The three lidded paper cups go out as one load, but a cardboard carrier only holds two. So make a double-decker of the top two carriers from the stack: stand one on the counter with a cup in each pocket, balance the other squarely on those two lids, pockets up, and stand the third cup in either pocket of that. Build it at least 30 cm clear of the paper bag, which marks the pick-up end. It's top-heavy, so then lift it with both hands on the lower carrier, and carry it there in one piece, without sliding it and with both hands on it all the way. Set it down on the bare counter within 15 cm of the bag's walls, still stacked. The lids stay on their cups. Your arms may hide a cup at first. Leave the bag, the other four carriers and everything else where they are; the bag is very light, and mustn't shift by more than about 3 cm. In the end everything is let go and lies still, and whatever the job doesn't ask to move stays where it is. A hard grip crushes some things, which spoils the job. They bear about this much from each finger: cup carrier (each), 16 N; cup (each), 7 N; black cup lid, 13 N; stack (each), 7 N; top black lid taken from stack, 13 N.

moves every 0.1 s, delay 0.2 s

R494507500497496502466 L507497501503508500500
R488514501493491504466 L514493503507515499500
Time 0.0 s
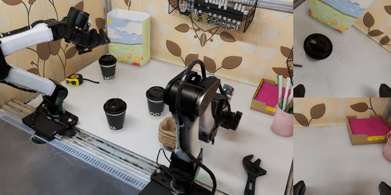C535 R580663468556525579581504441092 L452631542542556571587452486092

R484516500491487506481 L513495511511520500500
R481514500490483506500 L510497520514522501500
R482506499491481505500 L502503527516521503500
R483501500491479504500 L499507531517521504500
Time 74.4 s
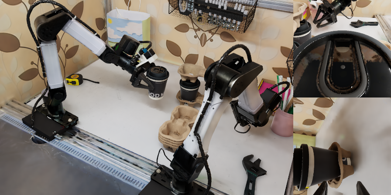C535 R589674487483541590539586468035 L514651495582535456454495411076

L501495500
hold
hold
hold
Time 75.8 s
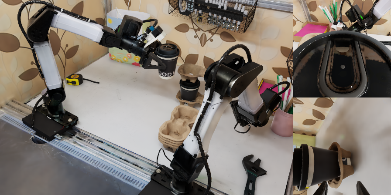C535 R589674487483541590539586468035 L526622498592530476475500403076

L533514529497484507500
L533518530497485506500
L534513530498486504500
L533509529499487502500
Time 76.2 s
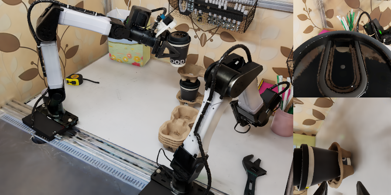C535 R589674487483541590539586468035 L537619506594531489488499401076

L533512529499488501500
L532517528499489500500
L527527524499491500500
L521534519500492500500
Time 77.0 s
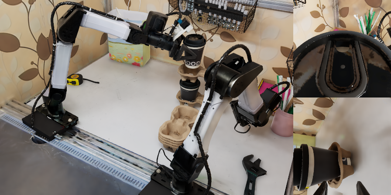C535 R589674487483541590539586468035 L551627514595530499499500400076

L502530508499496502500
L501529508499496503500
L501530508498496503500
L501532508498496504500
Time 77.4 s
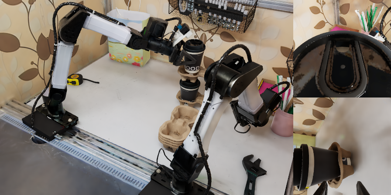C535 R589674487483541590539586468035 L551631514595530499499500400076

L500532507498496504500
L500529508499496504500
L500528508499495503500
L500528508499496503500
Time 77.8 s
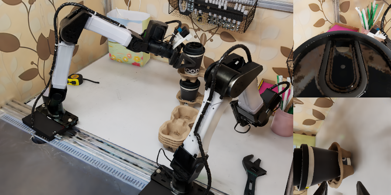C535 R589674487483541590539586468035 L551634514595531499499499400076

L500528508499496504500
L500527507498496504500
L500524508499496504500
L499522508499496503500
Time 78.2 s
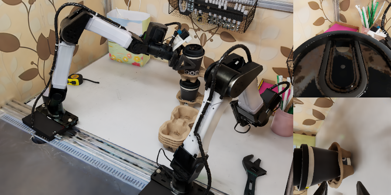C535 R589674487483541590539586468035 L551636514595531499499499400076

L499522508499496503500
L499522508499496503500
L500522508499495504500
L500519507499496504500
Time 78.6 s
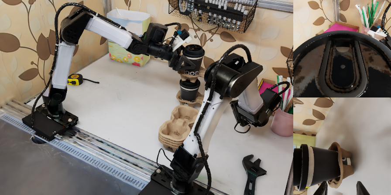C535 R589674487483541590539586468035 L551637514595531499499499400076

L499513506499497502500
L499505503
L499504502
L499503501
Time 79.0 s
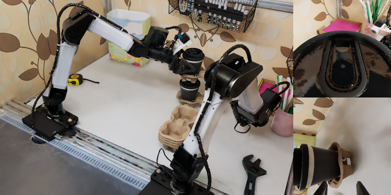C535 R589674487483541590539586468035 L551641515594533501502498400076

hold
hold
hold
L500500499500500501516
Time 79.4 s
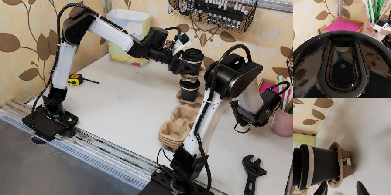C535 R589674487483541590539586468035 L551642516594533502503498400076

L500500499500500501516
L500500499500500501509
hold
hold
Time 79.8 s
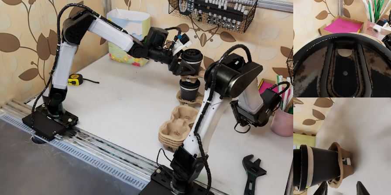C535 R589674487483541590539586468035 L551642516594534502503498400091

L500498499
L499497499
L497495499
L491491499
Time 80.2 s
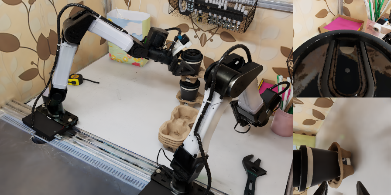C535 R589674487483541590539586468035 L551643516594535502503498400091

L484488499
L473482499499498499500
L464472499498497497500
L461469500494495495500
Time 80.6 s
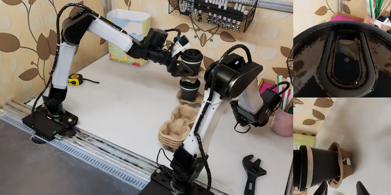C535 R589674487483541590539586468035 L547644516593537502503497400091

L461472501490493493500
L465488501485491494460
L470500501481489495460
L475507501478488495461
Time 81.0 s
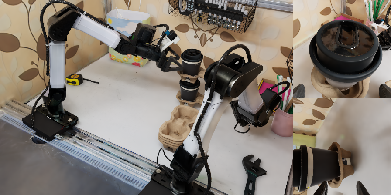C535 R589674487483541590539586468035 L535639516593536505509489401073

L477508502477487494482
L478506503477487493491
L479503504477486492500
L480501504477486491500
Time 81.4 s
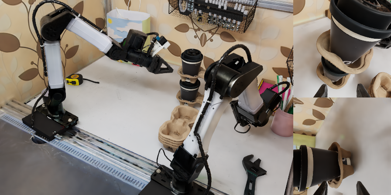C535 R589674487483541590539586468035 L527648515591540508522468408035

L481502504477485490500
L487503505477485490500
L492504506477485490500
L501504508477485490500
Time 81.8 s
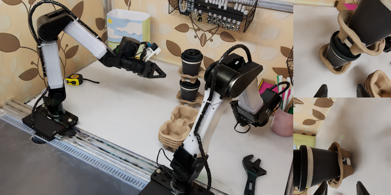C535 R589674487483541590539586468035 L520656516590542511534447422035

L506510509477485492500
L509517509476485494500
L510519508476485494500
L510516507478486494500
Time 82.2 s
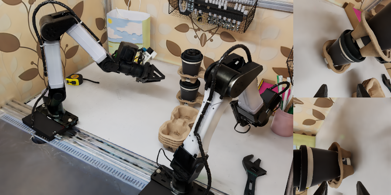C535 R589674487483541590539586468035 L520660517590541515542430442035

L510512506482488494500
L510507505486490494500
L510502504489492494500
L510499503492494494500
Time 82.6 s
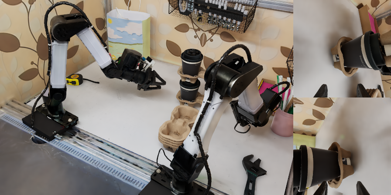C535 R589674487483541590539586468035 L521669520587545518549420464035

L510497502494495494500
L510497501495496494500
L510498500496497495500
L509498500496498496500
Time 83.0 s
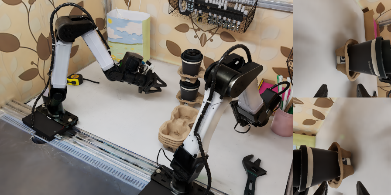C535 R589674487483541590539586468035 L522672521587546520550417475035

L509498500496498496500
L508495499498498496500
L507494499499499496500
L507493499500500496500
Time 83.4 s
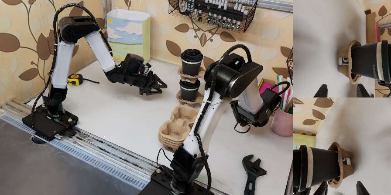C535 R589674487483541590539586468035 L523674521586547520550416480035

L507492499501500496500
L506493498501500497500
L506493498501501497500
L505494499501501497500
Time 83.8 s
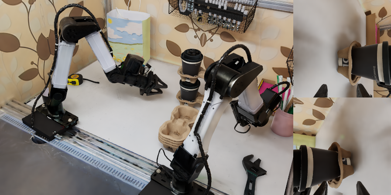C535 R589674487483541590539586468035 L523674521586546520549415481035

L504495500
L502499499
hold
hold
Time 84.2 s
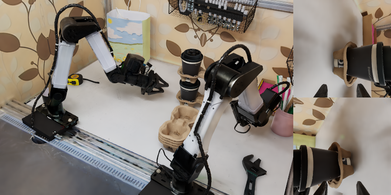C535 R589674487483541590539586468035 L524673521588543521547414480035

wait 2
R498501502500499501500 L501501500
R497502503500498501500 L503501500500499500500
R496505508500496501500 L508504501
R494508512500494501500 L513506502
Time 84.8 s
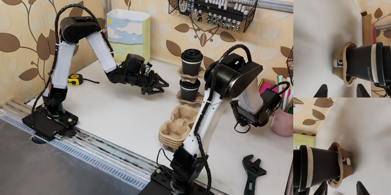C535 R590674487483541590539586468035 L525673521588543520547414480035

R493512515499493502500 L516507504
R489516516498492504500 L515507504
R488515515498492504500 L513505504
R489513510499494504500 L508503503
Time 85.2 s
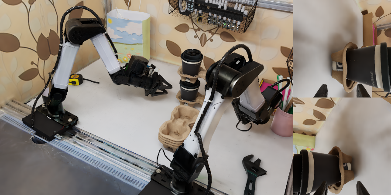C535 R591674490481541589542585470035 L530675521588543520547414480035

R490511508499495504500 L506502503
R490511507499495504500 L506502503
R491511509499495504500 L507503503
R491512510499494503500 L508504503
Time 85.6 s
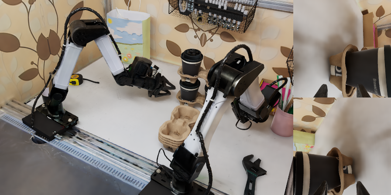C535 R590676493478542588543586470035 L533676521588543520547414480035

R490512509499495504500 L506505503
R490512507499495504500 L505504503
R490511504499496504500 L502504503
R491509503499496504500 L500502503
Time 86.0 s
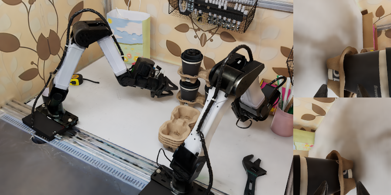C535 R590677496475542588544585472035 L535677521588543520546414480035

R491509502500497504500 L499502503
R491509502500497503500 L499502503
R491509502499497503500 L499502503
R493508502499498503500 L499502502
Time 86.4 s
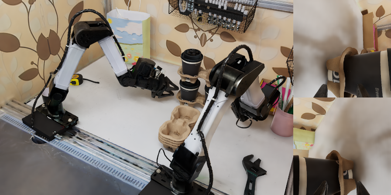C535 R590677496474541587543586472035 L536677521588543520546414480035

R495504501 L499502502
R498501500 L499502501
hold
hold
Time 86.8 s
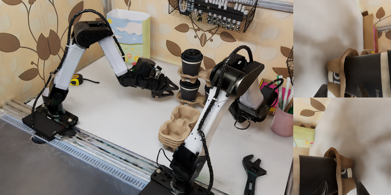C535 R588679496471541586542586472035 L536677522588543521547414480035

hold
R500500501 L501502500
R500501503 L502502500
R498502506500499500492 L505503501500500501492
R497503508500499500492 L506504501500500501492
R498503508500499500495 L506504501
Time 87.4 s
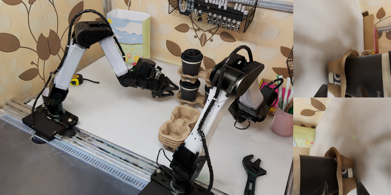C535 R587679497471541586542587473031 L536677522588543521547414480031

R499502508501499500492 L506505500500501501492
R501501509501500499492 L506505500500501501492
R500501509501500499495 L506505500
R500501508 L505504500
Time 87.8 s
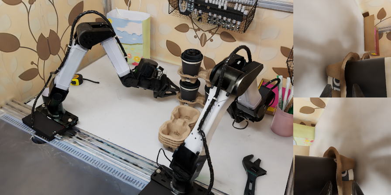C535 R586681499469541586542587473020 L539678523588543522547414480019

R501501507 L504503499
R503500505 L502502498
R504499504 L501501498
R504499503 L500502498
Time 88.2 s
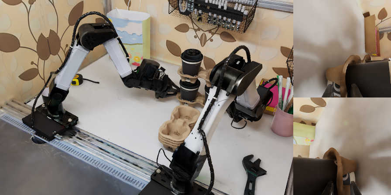C535 R584681500468541586542587474019 L540679523588543522547414480019

R504499503 L500501498
R504499503 L500501498
R504500502 L500501498
R503501501 L500501498
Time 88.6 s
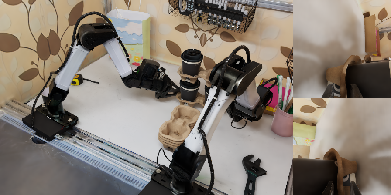C535 R585681501468540586542587475019 L540679523588543521547414481019

R502502500
R501502500
hold
hold
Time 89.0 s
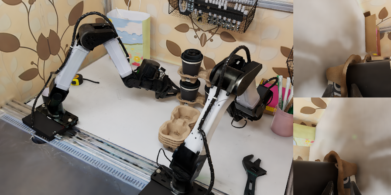C535 R585681501469541586542587474019 L540680523587544521547414481019

hold
hold
R500500500500499501493 L500500500500500500493
R500500500500499501493 L500500500500500500493
hold
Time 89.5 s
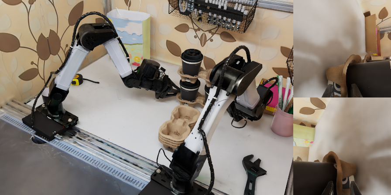C535 R585681501470541586543587474016 L540680523587544521547414480016

R498500499
R498500498
R498500499
R499499499500499500494 L500500500500500500495
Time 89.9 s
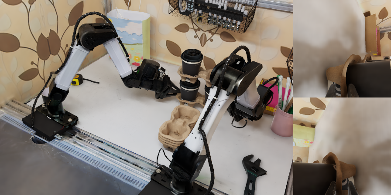C535 R586681501470541586542587474013 L540680523587544521547414480013

R499499499500499500494 L500500500500500500495
hold
hold
hold
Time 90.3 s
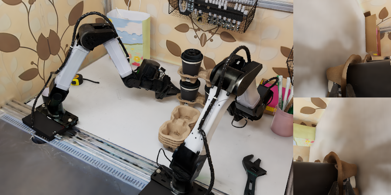C535 R585681501468541586542587474007 L540680523587544521548414480007

hold
hold
hold
hold
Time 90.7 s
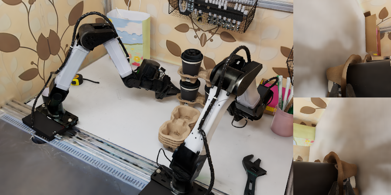C535 R585681501468541586543587475007 L540680523587544521548414480007

hold
R499500499
R499499498 L499500500500500501500
R499496498 L499496499
R499492498499501501500 L499493499
R499486499 L498487499501500501500
R499481500 L498481500501501500500
R498476504501502500500 L496476501
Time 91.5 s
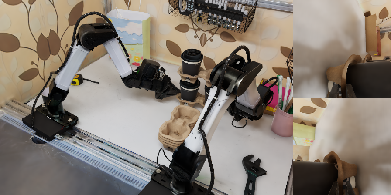C535 R585681501468541585543587474007 L540680523587544521548414481007

R498472509503502499500 L495471504502501498500
R495470515504502497500 L492470509503501497500
R492471520505502497500 L489471512503501496500
R488475524504501497500 L485476514503501496500
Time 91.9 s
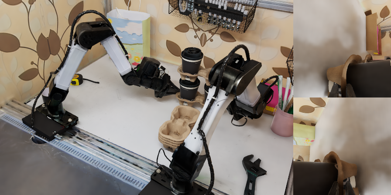C535 R584678501468542585541587472007 L539677523586546521550415481007

R485479526504501498500 L482479516503501496500
R484480526504501498500 L481480516503502496500
R484479527505501498500 L481479518503502496500
R485478528505501498500 L482478518503502495500
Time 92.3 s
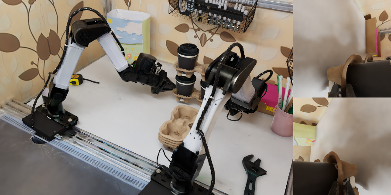C535 R579677506468543584541586471007 L534676528586546521550416482007

R485478528505501498500 L482478518504502495500
R485479528505501498500 L482478518504501495500
R484479528506501498500 L481477518504501495500
R484479529506501498500 L481477518504501495500
